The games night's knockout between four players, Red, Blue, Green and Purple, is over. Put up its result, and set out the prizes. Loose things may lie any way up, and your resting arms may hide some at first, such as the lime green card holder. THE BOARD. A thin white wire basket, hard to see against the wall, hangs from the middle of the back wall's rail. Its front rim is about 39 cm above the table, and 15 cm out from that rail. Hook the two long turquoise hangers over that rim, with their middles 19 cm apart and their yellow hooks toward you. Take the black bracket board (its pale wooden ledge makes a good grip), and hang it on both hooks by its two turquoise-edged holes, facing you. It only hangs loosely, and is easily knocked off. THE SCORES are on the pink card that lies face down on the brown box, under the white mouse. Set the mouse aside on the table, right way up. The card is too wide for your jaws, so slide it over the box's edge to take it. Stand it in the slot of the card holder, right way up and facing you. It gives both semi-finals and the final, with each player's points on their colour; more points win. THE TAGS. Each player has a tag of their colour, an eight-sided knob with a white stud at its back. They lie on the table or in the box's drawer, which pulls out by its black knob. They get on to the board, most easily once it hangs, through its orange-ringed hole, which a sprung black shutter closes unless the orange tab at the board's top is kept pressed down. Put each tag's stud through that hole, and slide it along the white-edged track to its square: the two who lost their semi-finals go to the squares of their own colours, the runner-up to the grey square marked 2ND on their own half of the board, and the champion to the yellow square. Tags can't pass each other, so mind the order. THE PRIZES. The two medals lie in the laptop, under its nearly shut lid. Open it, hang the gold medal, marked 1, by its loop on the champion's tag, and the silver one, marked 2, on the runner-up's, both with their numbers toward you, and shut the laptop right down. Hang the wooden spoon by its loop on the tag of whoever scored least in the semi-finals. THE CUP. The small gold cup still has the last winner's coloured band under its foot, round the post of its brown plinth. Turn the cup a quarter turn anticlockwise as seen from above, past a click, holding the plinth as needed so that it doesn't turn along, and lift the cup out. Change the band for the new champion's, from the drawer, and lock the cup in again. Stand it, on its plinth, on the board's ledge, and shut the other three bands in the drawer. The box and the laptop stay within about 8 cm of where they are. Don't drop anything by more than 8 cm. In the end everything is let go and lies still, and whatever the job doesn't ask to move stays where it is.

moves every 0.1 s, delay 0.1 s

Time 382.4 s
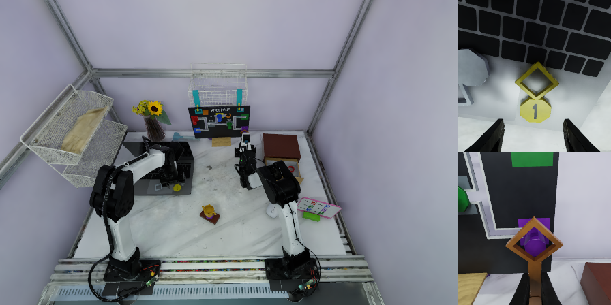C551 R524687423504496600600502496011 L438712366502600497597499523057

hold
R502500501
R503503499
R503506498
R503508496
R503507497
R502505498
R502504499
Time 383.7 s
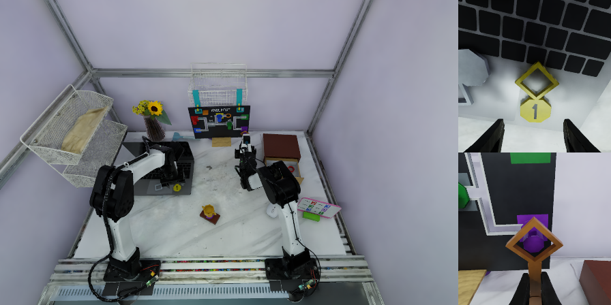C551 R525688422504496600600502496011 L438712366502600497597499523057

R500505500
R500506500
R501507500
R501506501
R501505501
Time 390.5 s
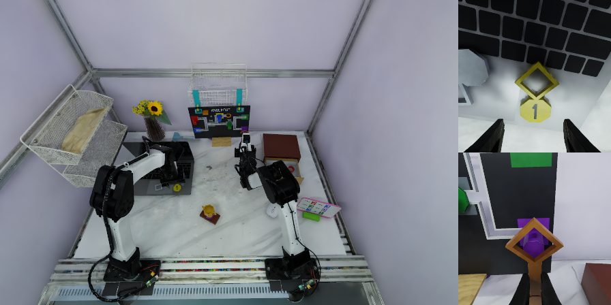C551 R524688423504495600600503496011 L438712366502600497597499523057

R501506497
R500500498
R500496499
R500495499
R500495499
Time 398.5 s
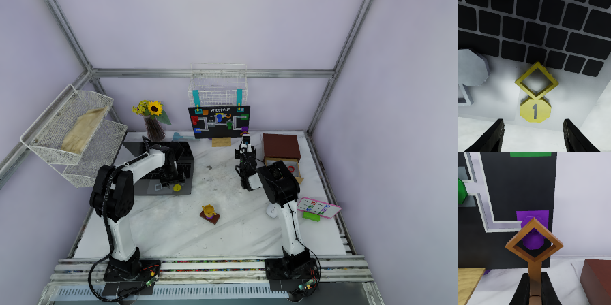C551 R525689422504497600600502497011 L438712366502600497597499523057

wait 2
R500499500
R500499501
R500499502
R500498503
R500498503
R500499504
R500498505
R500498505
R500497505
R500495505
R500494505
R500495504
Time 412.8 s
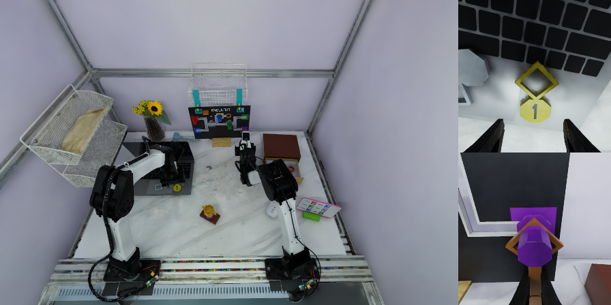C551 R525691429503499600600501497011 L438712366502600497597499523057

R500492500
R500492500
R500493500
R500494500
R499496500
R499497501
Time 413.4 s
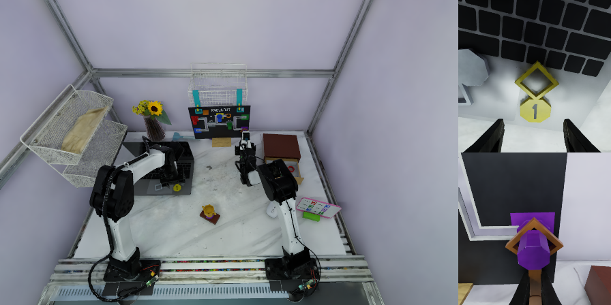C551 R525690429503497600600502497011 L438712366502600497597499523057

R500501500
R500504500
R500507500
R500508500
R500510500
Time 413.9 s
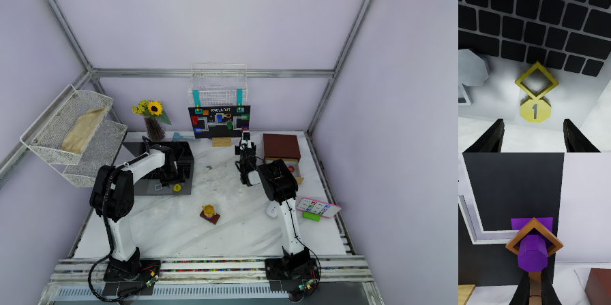C551 R525688429504495600600502497011 L438712366502600497597499523057

R500512500
R500512500
R500513501
R500514501497500499490
R500513500
R500513500
R500512500
R500512500
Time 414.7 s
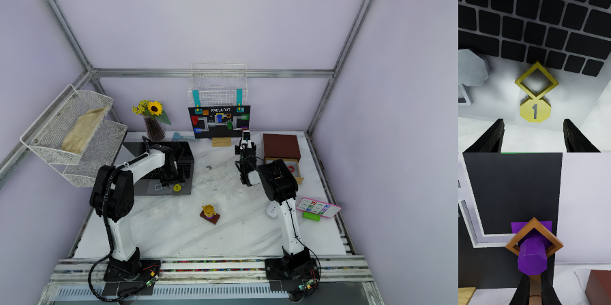C551 R525688429504494600600503497011 L438712366502600497597499523057

R500511500
R500507500
R500506500
R500506500
R500506500
R500505500
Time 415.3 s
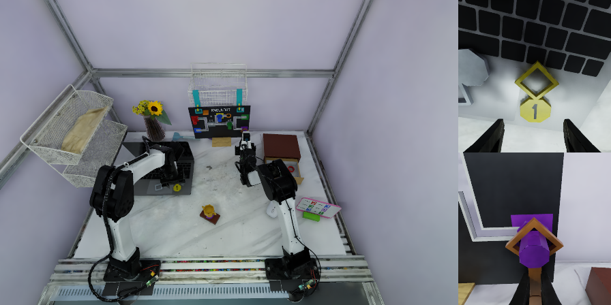C551 R525689429503495600600502497011 L438712366502600497597499523057

R500505500
R501505500
R501505500
R501505500
R500504500
R501504500
R501504500
R500504500
R501504500
R500502501
R500499501
R500497502
R500495503
R500495503
R500495503
R500495502
R500495502
R500494502
R500494502
R500494502
R500495501
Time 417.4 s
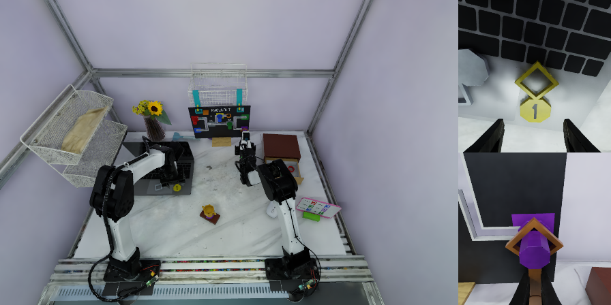C551 R525690429504497600600502496011 L438712366502600497597499523057

R500495500
R500493500
R499491499504500502490
R500491499504500502490
R500491500503500502490
R500491500503500501490
R500491499503500501490
R500492499503500501490
R500492500503500501490
R500492500503500501490
R500492500503500501490
R499492499503500501490
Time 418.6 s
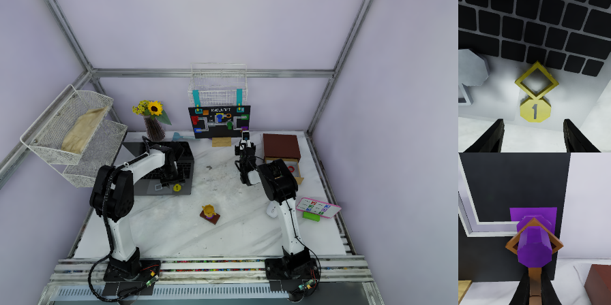C551 R525691429504499600600501496011 L438712366502600497597499523057

R500493500503500501490
R500495500
R499496500
hold
hold
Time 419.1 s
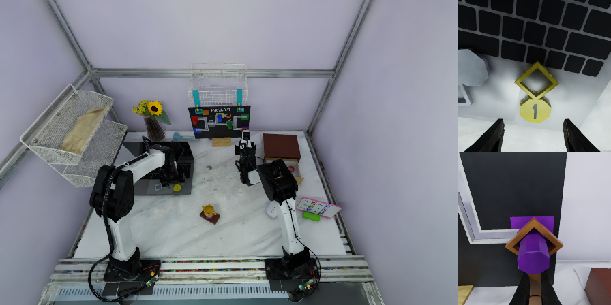C551 R525689429504496600600502496011 L438712366502600497597499523057

hold
R500503500
R500506500
R500506500
R499507500
R499508500
R499509500
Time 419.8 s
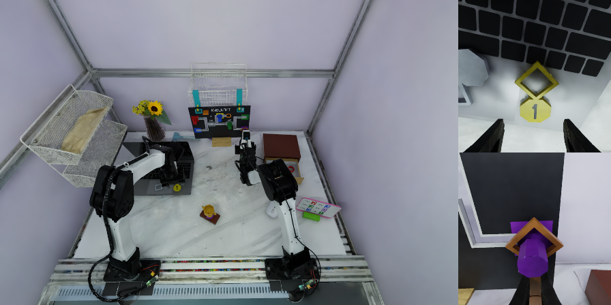C551 R525688429504495600600502496011 L438712366502600497597499523057

R499510500
R499509500
R500509500
R500509500
R500509500
R499509500
R500507500
R500504500
hold
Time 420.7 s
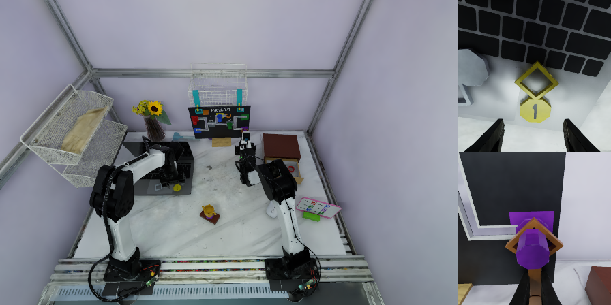C551 R525690429504496600600502496011 L438712366502600497597499523057

hold
hold
R500500500500499500516
R500500500500500500516
R499500500500499500513
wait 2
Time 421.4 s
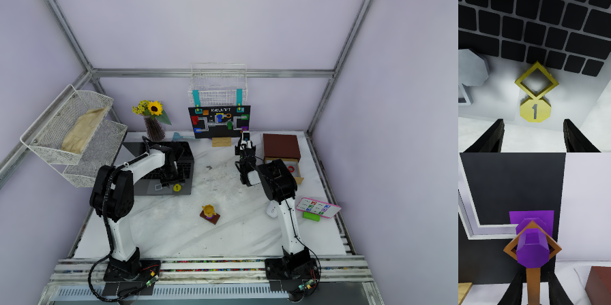C551 R525690429504496600600502496026 L438712366502600497597499523057

hold
hold
hold
hold
hold
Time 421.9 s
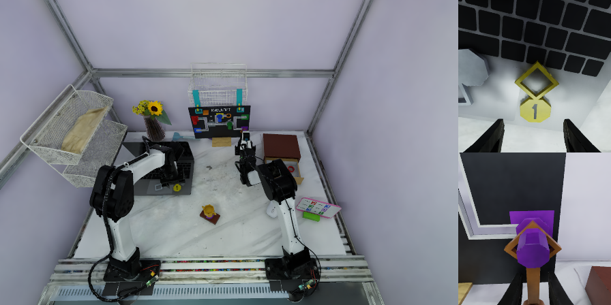C551 R525690429504496600600502496026 L438712366502600497597499523057

hold
hold
hold
hold
hold
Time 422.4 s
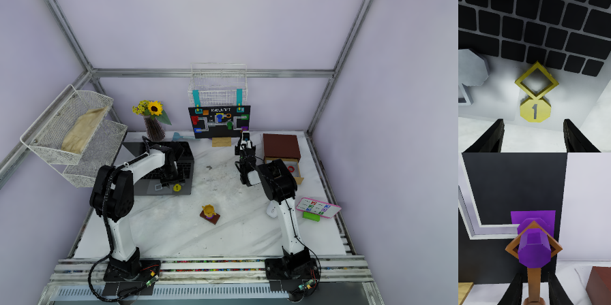C551 R525690429503496600600502497026 L438712366502600497597499523057

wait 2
L500503500
L500505500500501500500
L501508500
L501511499500502500500
L500511499
L501512499499502500494
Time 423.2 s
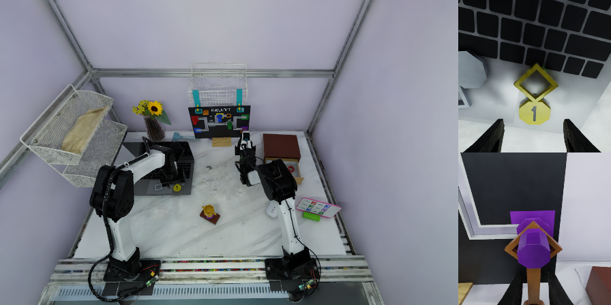C551 R525690429504496600600502497026 L438713366502600497597498522057

L501513499499503500494
L501516498499503500500
L500518497498503501500
L500516498498502501500
L501512499
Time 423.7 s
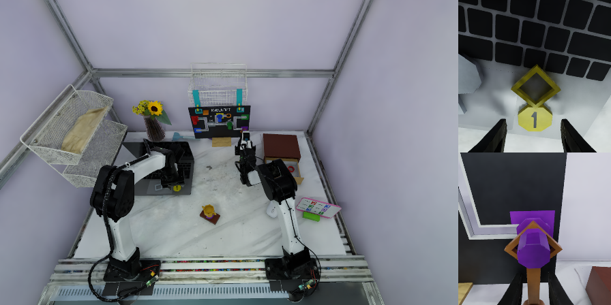C551 R525690429504496600600502497026 L438716367502600498598498521052

L501510499
L500509498
L500509498
L500509497
L500508497
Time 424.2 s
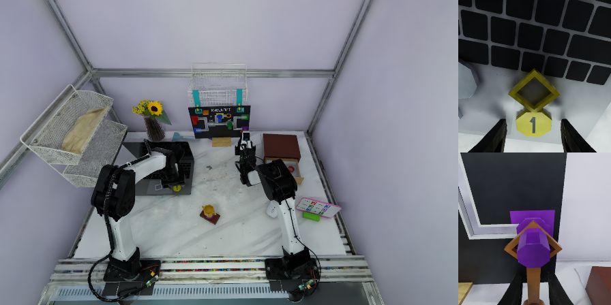C551 R525690429504496600600502497026 L438717367502600498598498520052

L500504498
L500500500
hold
L500499500
L500498500
L500497500
L500496500
L500495500
L500494500
L500494500
L500494500
L500494500
L500494500500499500460
L500494501500499500460
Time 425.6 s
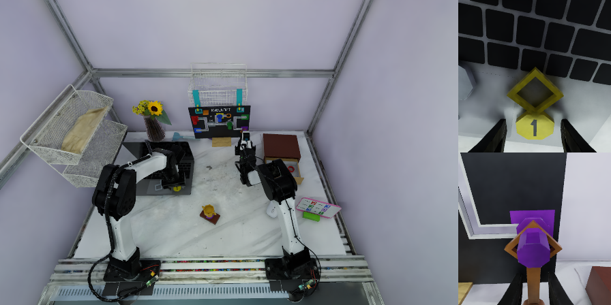C551 R525690429504496600600502497026 L438718366502600496598499520043

L500494502501500500466
L500496502501499500466
L500497501501499500466
L500498501
L500498501
L500498501
L500498501
L500498501
L500498501
L500498501
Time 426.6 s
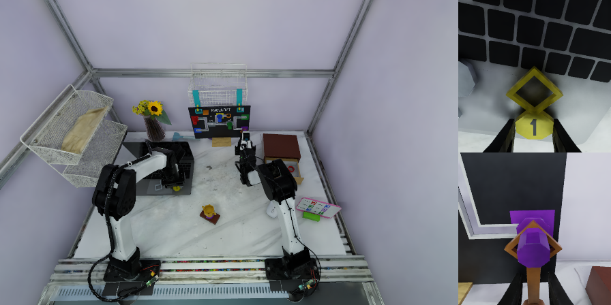C551 R525690429504496600600502497026 L439717366502600496598499520035

L500498501
L500498501
L500498501
hold
L500498501
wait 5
R501504486498500499500 L498486497499501501490
R501508472496500498500 L497471493497501501490
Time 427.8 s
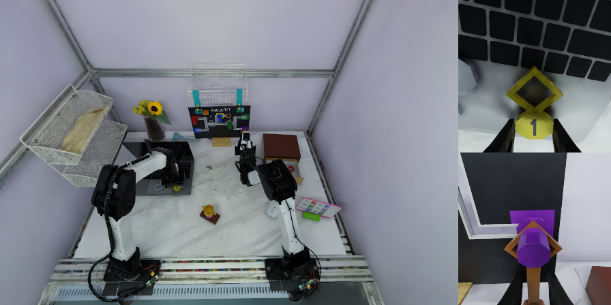C551 R525691429504496600600502497026 L439716366502600496598499520035

R505512455486498494500 L495450497503503503490
R508500447481496491500 L494436502508505504490
R513479442479494491500 L491431490515509506490
R518473441478493492500 L489432477520512507490
R523479439475493492500 L486437463522512509490
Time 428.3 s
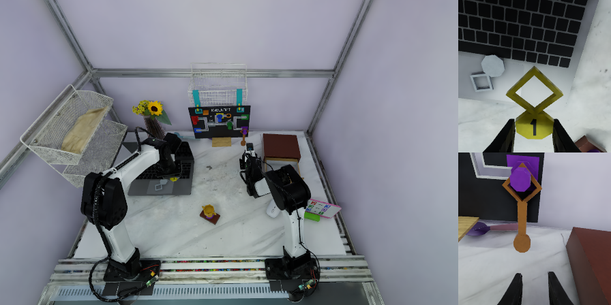C551 R531694407501521598600492501026 L438690366501599515599497515035

R527491436471493492500 L484442459523512510490
R529497434469493494500 L485444467526508510490
R529499430467492495500 L486444475528505510490
R527497428468491497500 L507441496533505507490
R525496426468491499500 L526438514536505504490
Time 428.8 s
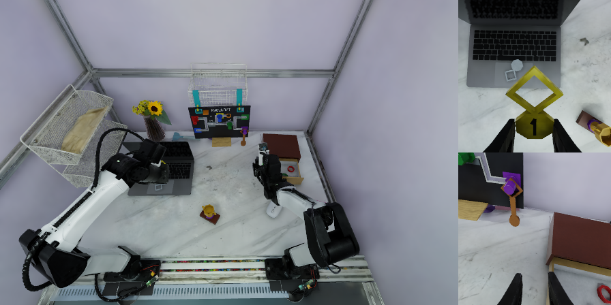C551 R544682384497545589599489509026 L436661350499585552600500501035

R524487432471492501500 L547454535536505502490
R523476438476493503500 L558466549536503500490
R520472447481494504500 L561476558536500499490
R517476451484494504500 L561485560535499499490
R512481462488496504500 L557489562534497497490
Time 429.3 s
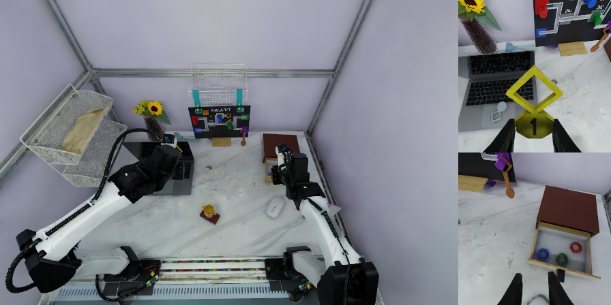C551 R557671365493563577599496513026 L457651362505559581600503491035

R511481471492497503500 L553487562535497495490
R504486480495497502500 L548488562535496494490
R499488486498497502500 L544491561534495494490
R495491490499496501500 L540498560532494493490
R495490492500497501500 L537503559530494493490
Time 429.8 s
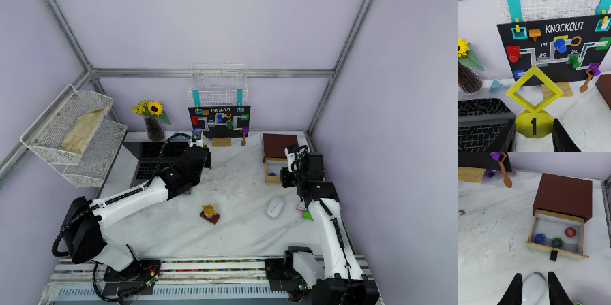C551 R561669359491569571599499513026 L477654384504528596600504495035

R496489494 L535509559526494493490
R496488495 L535509560524494493490
R497488496 L529503557520495493490
R498492497 L520502554517496494490
R499497499 L507495544513496495490
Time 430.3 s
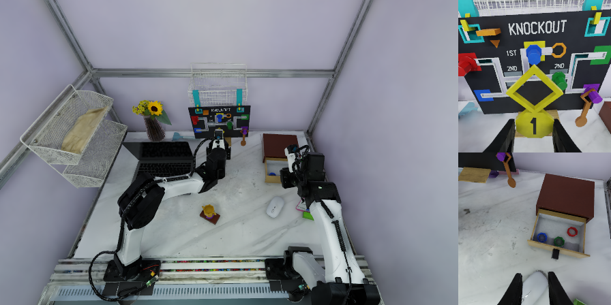C551 R560666358490568572599500515026 L492665405500508600600501500035

L499491538510497495490
L497493524507498497490
L498498514505499498490
L500506508
L501511506
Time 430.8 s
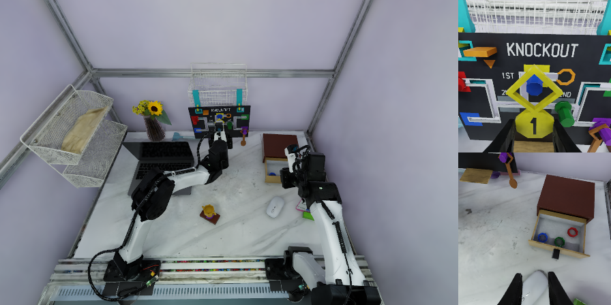C551 R560666358489569572599500515026 L491661413496501600600496504035

L502511506
L502511506
L502510505
L501504504
L500497502
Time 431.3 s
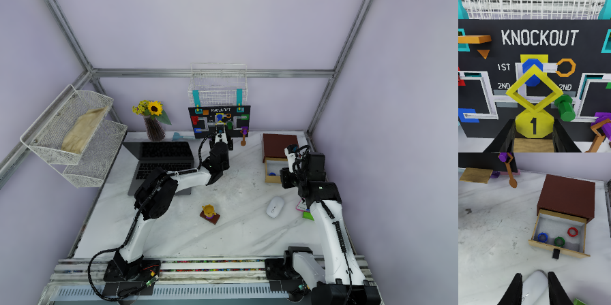C551 R560666358489569572599500515026 L492665414496501600600498504035

L499494502
L500496501
hold
hold
hold
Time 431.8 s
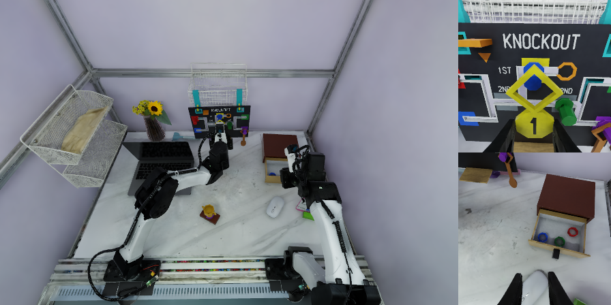C551 R560666358489569572599500515026 L492663415496499600600496504035

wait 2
L499501503
L499501506
L498502508
L498506510
L498511510497500502490
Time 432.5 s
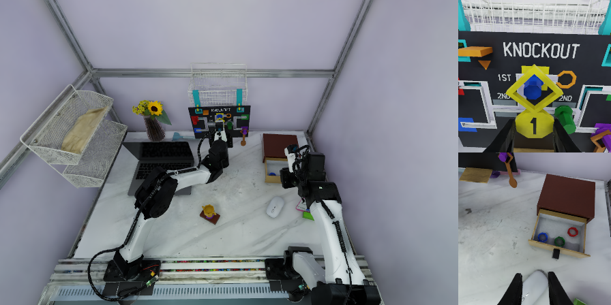C551 R560666358489569572599500515026 L492661416496497600600495504035

L499513510497501502490
L500513507497501502490
L501511504497500502490
L502510502497500502490
L502509501
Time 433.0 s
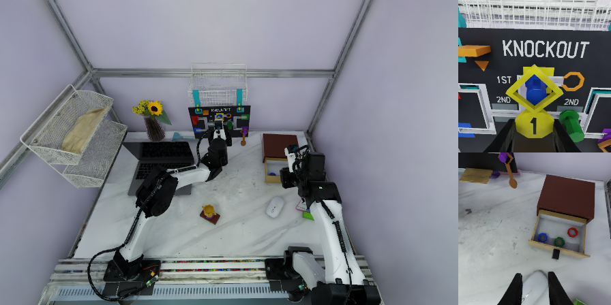C551 R560666358489569572599500515026 L491662418496498600600496504035

L501509501
L501509501
L501509501
L501507500
L501504500
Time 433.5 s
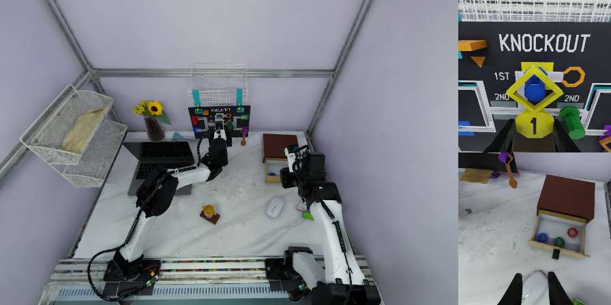C551 R560666358489569572599500515026 L491664419496500600600498504035

hold
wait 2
L500499501
hold
L499499502
L499500503
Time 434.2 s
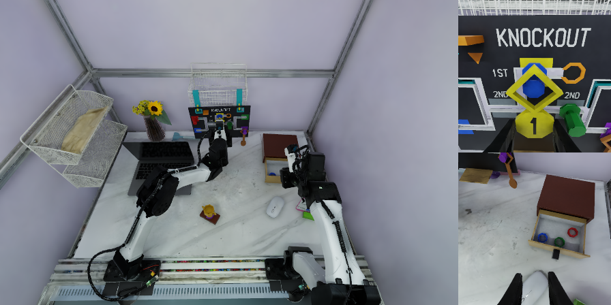C551 R560666358489569572599500515026 L491664419496500600600498504035

L499500504
L499501504
L499501503
L498501503
L498500503
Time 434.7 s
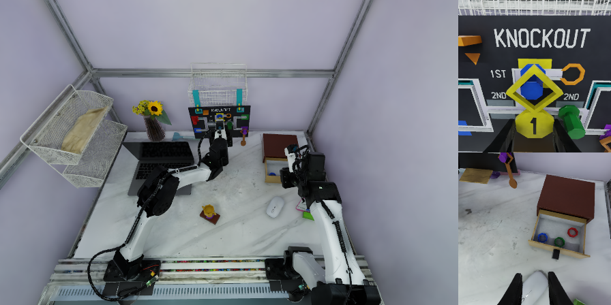C551 R560666358489569572599500515026 L492664420496500600600497504035

L498500502
L498500502
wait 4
L500500502
L501501505
L501501507
